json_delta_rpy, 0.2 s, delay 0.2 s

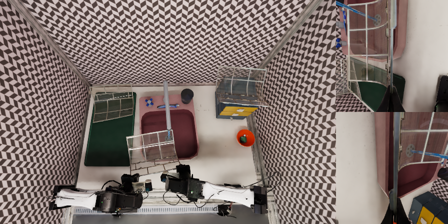R 135 -39 172, 55 11 -83, 82 9 56, 1. L 94 190 198, 56 -29 -78, -83 -10 -56, 0. Camera 89 27 1150, 35 0 -94, -1 -100 0

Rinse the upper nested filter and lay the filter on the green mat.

{"right": {"position": {"x": 1.3, "y": -28.9, "z": 0.0}, "rotation": {"roll": 0.1, "pitch": -0.1, "yaw": -0.9}, "grip": 0.00}, "left": {"position": {"x": 6.3, "y": -27.6, "z": 0.4}, "rotation": {"roll": 0.0, "pitch": -0.1, "yaw": -1.2}}}
